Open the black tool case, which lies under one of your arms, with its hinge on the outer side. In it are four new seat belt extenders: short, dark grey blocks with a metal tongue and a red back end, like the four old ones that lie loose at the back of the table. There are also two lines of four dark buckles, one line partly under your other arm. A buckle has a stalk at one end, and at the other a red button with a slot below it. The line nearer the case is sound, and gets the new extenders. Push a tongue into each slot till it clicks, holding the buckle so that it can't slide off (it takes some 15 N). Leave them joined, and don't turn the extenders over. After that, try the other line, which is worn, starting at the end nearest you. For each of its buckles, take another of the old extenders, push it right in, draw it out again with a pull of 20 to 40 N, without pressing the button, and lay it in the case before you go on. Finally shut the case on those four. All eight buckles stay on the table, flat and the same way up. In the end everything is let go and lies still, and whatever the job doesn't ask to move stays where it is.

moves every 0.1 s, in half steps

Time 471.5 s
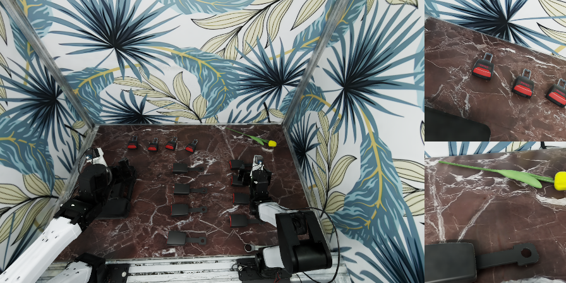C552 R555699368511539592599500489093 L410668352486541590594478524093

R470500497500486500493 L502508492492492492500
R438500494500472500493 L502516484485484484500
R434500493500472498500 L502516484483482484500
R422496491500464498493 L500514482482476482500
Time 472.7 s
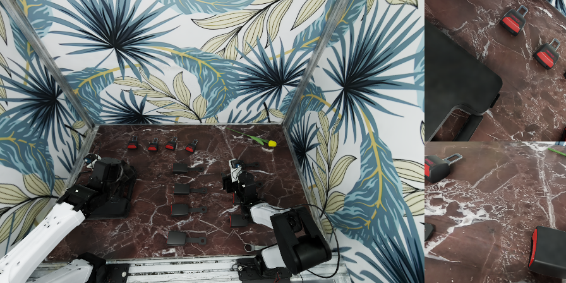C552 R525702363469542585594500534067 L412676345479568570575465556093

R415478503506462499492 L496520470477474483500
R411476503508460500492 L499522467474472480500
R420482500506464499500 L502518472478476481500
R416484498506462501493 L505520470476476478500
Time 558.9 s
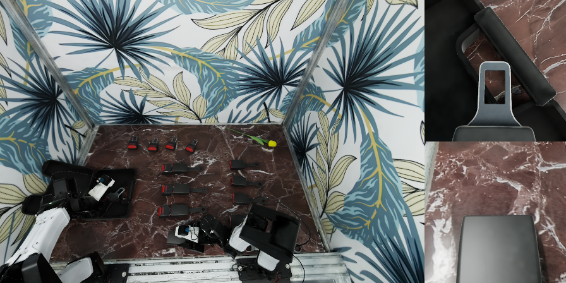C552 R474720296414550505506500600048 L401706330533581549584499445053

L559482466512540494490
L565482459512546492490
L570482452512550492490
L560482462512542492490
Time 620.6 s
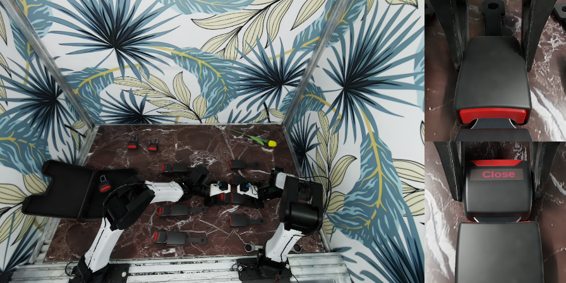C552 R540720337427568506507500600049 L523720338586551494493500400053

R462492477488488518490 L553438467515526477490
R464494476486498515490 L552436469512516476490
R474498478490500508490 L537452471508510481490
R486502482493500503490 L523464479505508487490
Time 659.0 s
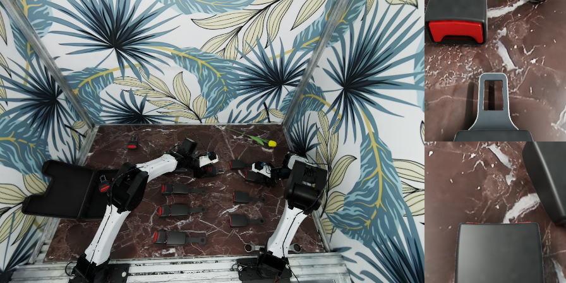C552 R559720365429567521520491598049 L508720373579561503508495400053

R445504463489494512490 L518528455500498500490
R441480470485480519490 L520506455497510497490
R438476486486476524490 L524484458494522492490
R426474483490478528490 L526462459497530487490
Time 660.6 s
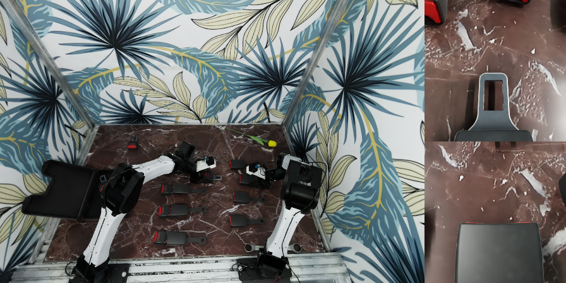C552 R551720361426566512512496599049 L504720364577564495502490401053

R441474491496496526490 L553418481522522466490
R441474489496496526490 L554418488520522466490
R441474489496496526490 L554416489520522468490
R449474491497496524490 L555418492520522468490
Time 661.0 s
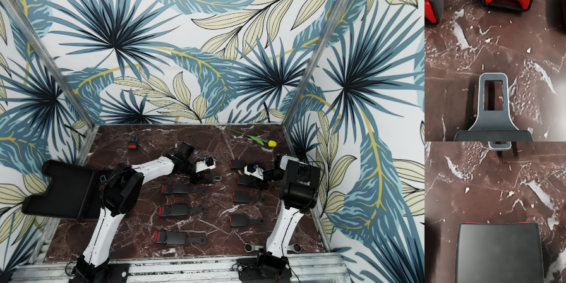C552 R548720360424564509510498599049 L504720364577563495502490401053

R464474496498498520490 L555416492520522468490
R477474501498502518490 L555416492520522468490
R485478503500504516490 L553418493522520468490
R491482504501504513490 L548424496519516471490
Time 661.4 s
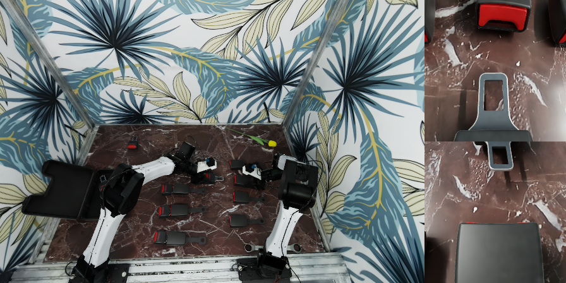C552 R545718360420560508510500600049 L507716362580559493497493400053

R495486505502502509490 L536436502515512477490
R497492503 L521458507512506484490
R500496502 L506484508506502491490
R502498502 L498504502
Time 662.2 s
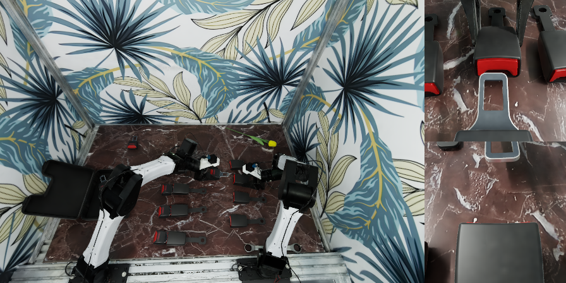C552 R544717360418557509511500599049 L512708363586551493491501400053

L494514499
L497512497
L497512497
L497510497
L496510499
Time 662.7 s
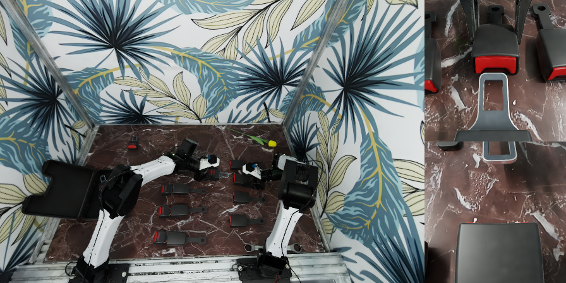C552 R544717360418557509511500599049 L511708362585552493491500400053

L498510500
L498508502
L500506502
L500506502
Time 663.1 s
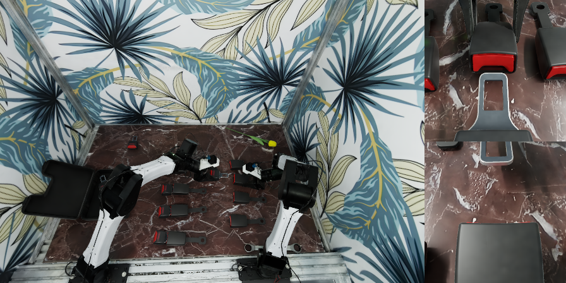C552 R544717360418557509510500599049 L511708362585552492491499400053

L500506502
L500506502
L500506502
L500504502
L500504502
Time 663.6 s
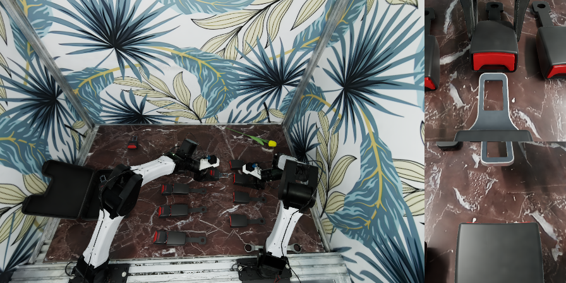C552 R544717360418557509510500599049 L511709362585552493492499400053

L500504500
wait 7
R496508501 L481486502498486502490
R489514502 L464468504495470505490
R487520503 L441450497492458506490
R482526500 L431410507499452504490
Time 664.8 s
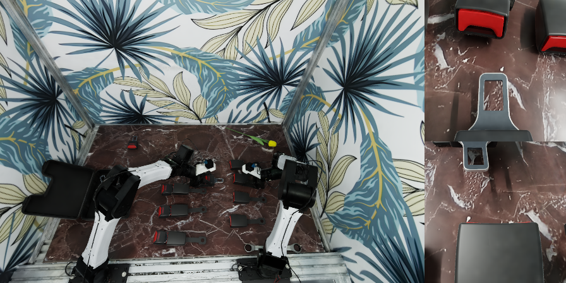C552 R543717361419558510510497599049 L504714358581559497504490401053

R483524494 L449398519509462498490
R488522491493502503490 L447408519509464496490
R494518490491502502490 L437434506504464499490
R494518488491502502490 L428456492499464504490
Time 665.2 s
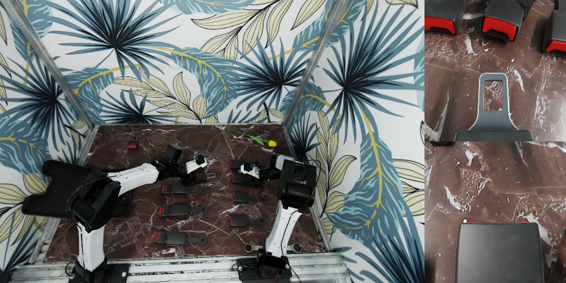C552 R542718362419558510510496599049 L494705357579560511522490403053

R494518488491502502518 L422454493499460504490
R494518488491502502518 L423448497503458503490
R494516488493502503516 L438450501504464501490
R496514491493502503500 L436456500504462501490
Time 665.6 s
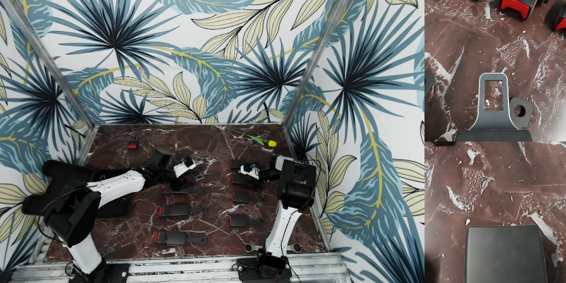C552 R542719361419558510510498599065 L482703353573565523539488409053

R497510495 L431462499503460503490
R498508500 L433468495502464502490
R498504500 L429466498503462503490
L423468495501458504490
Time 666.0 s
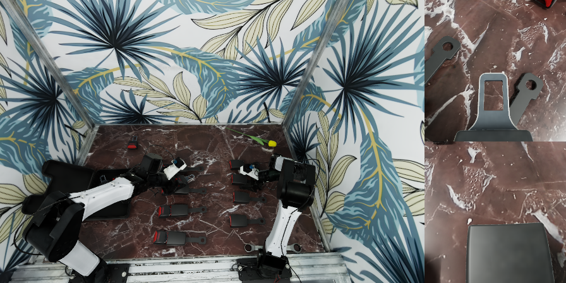C552 R542720360419558509511500599065 L472702350566567533554488417053

L430474492501464504490
R509474498 L426474492499462506490
R519448496 L420478490499460506490
R521440497 L427482488497462505490
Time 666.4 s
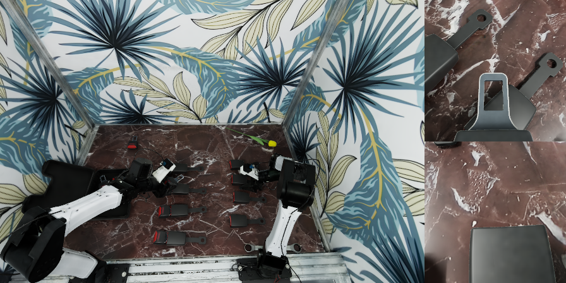C552 R542719360418557507511502599065 L461700347557570543568488428053

R528426514503496495500 L420484484496460507490
R533418528507494489500 L417484485496458507490
R530426529507494487500 L423486485496464507490
R528452539503490478509 L423488485496464507490
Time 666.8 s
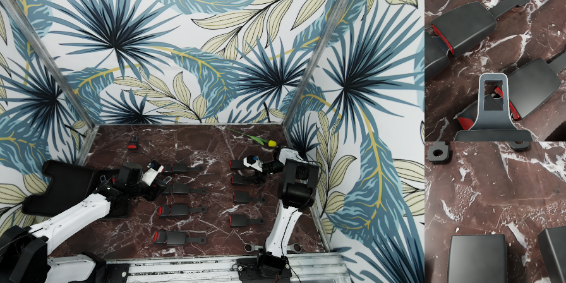C552 R545709366419558509509498600067 L449699344546573550580489441053

R528480549496486472509 L424490483496464507490
R527494561495484468505 L422492481494464507490
R525508563491484465507 L419490478494462509490
R520512556490482463507 L419490478494460509490
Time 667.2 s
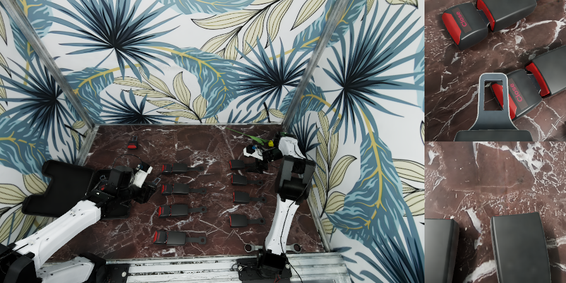C552 R548707379427568506503495600078 L439699341535576554589490456053

R522506556490484463500 L421494476494462509490
R522504530490488471500 L412496472494460509490
R519504498488494481500 L406496471493458511490
R516504475487498487500 L420496474494462509490
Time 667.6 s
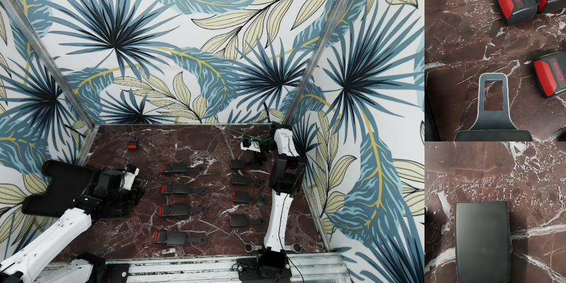C552 R549708387434575501497496600080 L427699337523579557596492473053

R515500481490498490500 L418496473493460511490
R513500487494498492500 L412500470492458510490
R512498490495498493500 L426500473492464510490
R511498496499498494500 L425502471494468509490
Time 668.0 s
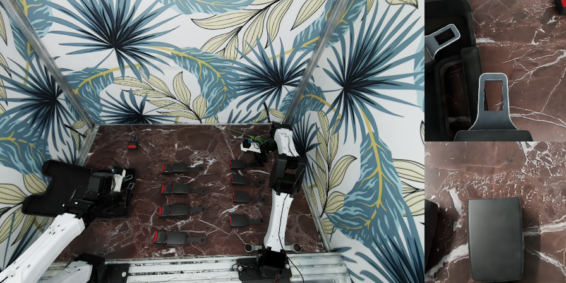C552 R550708385436577498497500600080 L416699334510582556599495491053

R508498500 L421506468494474509490
R504500501 L407514465496474507490
L413520466498480508490
L446516476499492506490
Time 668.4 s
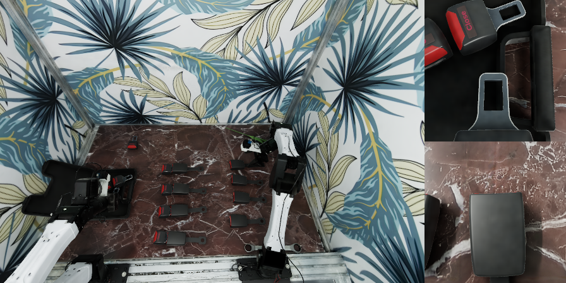C552 R551708384437578497496500600080 L401702329498584554600498508053

L476526486
L495530497503506503490
L498536502503506503490
L496524507506504501490
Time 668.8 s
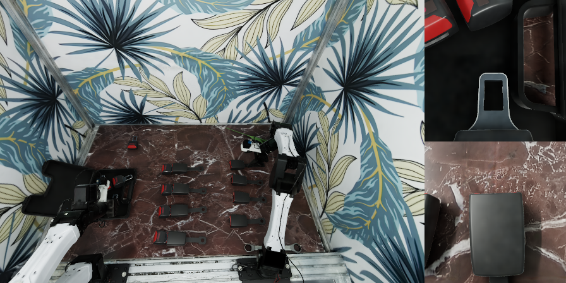C552 R551708384437578497496500600080 L400710326498586551600498507053

L495512515510502502490
L496508518512502503490
L497508514510502502490
L497508514508502502490
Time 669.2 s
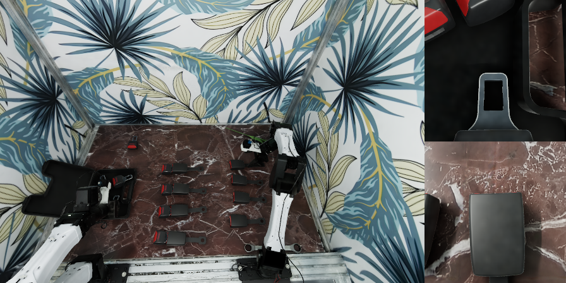C552 R551708384437578497496500600080 L400713326498585552600499506053

L497506514508502502490
L497506514508502502490
L497506512508500502490
L498502510506500501490
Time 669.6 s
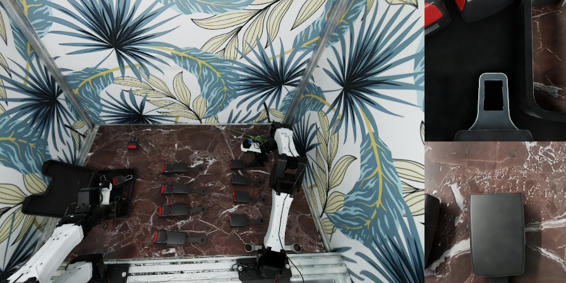C552 R551708384437578497496500600080 L400716327498585552600498506053

L498496510506500501490
L497492512506500501490
L498492510506500501490
L498492508
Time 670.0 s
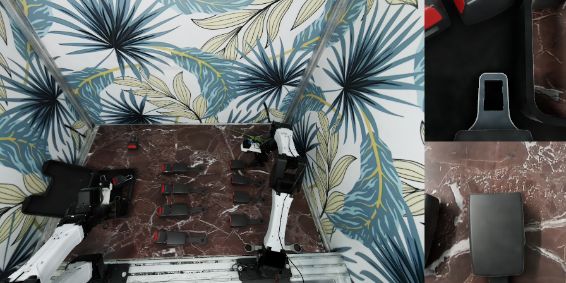C552 R551708385437578498496500600080 L400716327498585553600498506053

L499494506
L497496503
L498496502
hold
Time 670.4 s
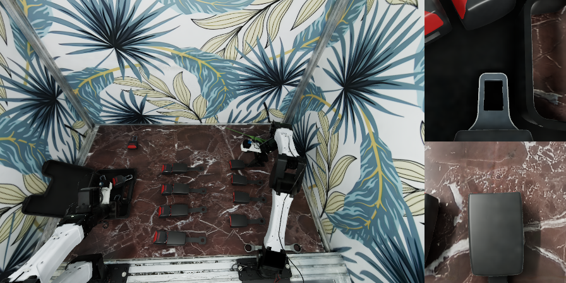C552 R551708385437578498496499600080 L400716328498584554600499506053

hold
hold
hold
hold
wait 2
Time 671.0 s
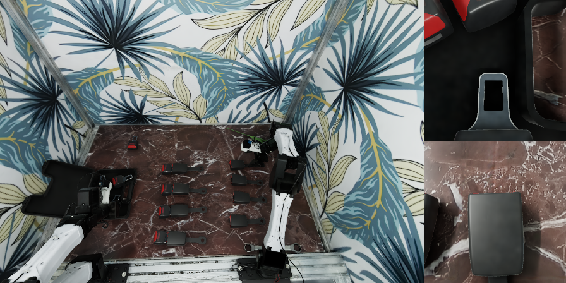C552 R551708385437578498496499600080 L399715328498584555600499506053

L500504500500500500508
L500508500
L500510500500500500514
L500510502
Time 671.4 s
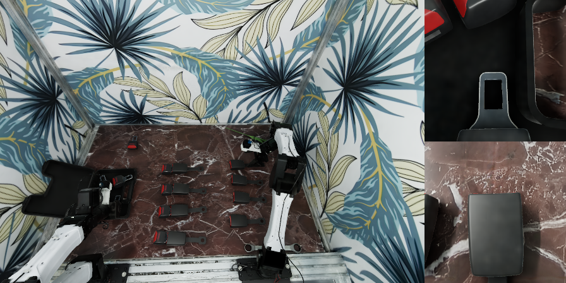C552 R551708385437578498496499600080 L399716328498583555600499506061

L500508502
L500510498498500500496
L501510496
L501510496
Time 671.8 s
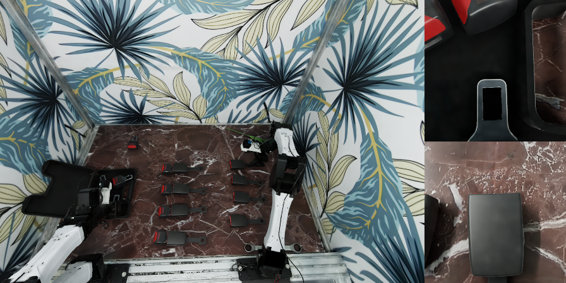C552 R551708385437578498496499600080 L399716329498583556600499506062

L501510496
L501510494
L501508494
L501476496
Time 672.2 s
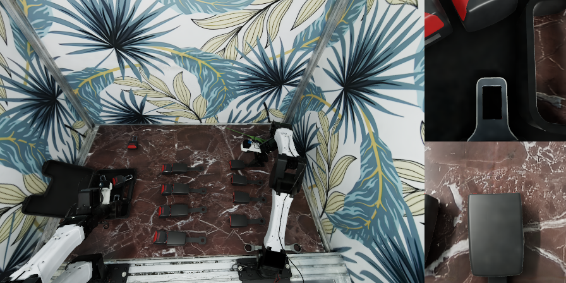C552 R551708385437578498496499600080 L399717328498583555600499506062

L501444496
L500442500
L500426520504500501504
L502432529502500500500
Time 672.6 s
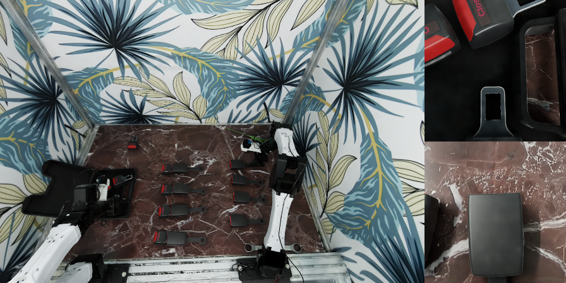C552 R551708385437578498496499600080 L399708330497582557600499506064

L501434533502500500500
L502450556508500500507
L501474570510500500507
L502488584514500501500
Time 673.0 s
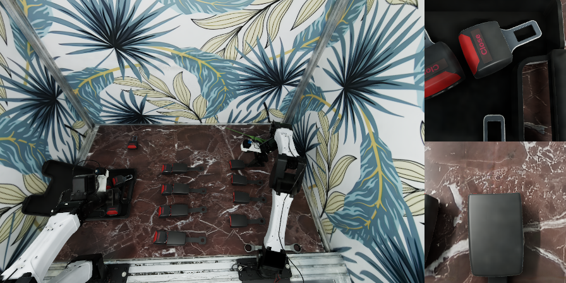C552 R551708385437578498496499600080 L399704337497582557600499506072

L503480577516500502500
L503464589526500502500
L502460601530500503500
L501464613531500501500
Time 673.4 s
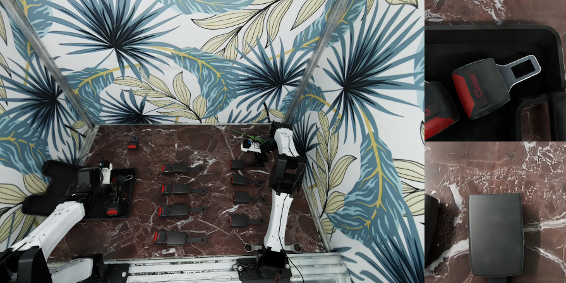C552 R551708385437578498496499600080 L399705348498579561600499504072

L502466593524500501500
L503462595526500502500
L504460601529500500500
L503466613529500500500
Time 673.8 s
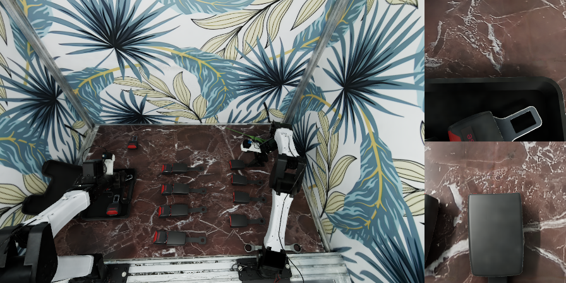C552 R551708385437578498496499600080 L398705360498574567600499504072

L504470591524498501500
L504466591526500502500
L505464597529500500500
L504466612529500500500
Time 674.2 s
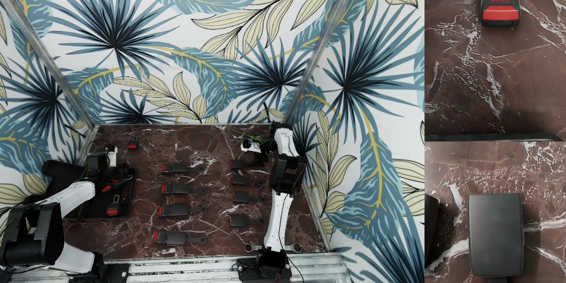C552 R551708385437578498496499600080 L398705372498569572600499503072

L505468589524500501500
L507472590524500501500
L508476594527500500500
L507484604527500500500
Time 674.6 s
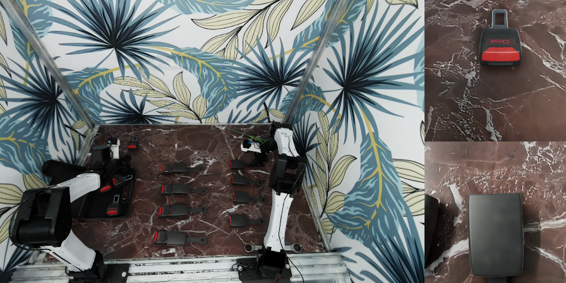C552 R551708385437578498496499600080 L398706384498563578600500503072

L507484586522500501500
L508484574522500501500
L507482567522500501500
L508488563520500500500
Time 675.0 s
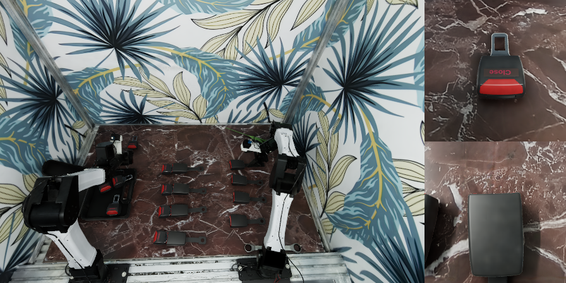C552 R551708385437578498496499600080 L398708393498558581600500503072

L508492555516500500500
L509488549515500499500
L509484543515500499500
L510484539515500499500
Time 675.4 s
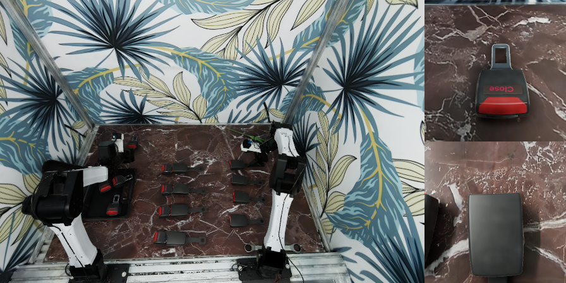C552 R551708385437578498496499600080 L397710398498555583600500503072

L510488537512500501500
L510490537510500500500
L510490537510500500500
L509488531510500500500
